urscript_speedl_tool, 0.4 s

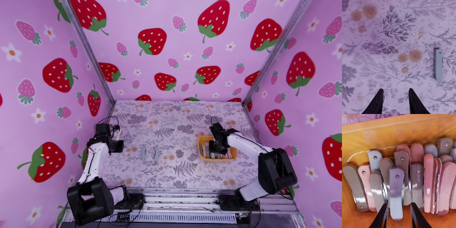R 276 831 378, 4 98 18, 99 -1 -16, 31. L -312 769 368, 2 93 36, 100 -1 -2, 34. Camera 895, 0 78 63, 100 0 0

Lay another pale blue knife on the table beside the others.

speedl(in_tool([-0.008, -0.001, 0.038, 0.00, 0.00, 0.00]), a=5) # right
rq_move(170) # right
speedl(in_tool([0.000, 0.000, 0.000, 0.00, 0.00, 0.00]), a=5) # left
rq_move(162) # left
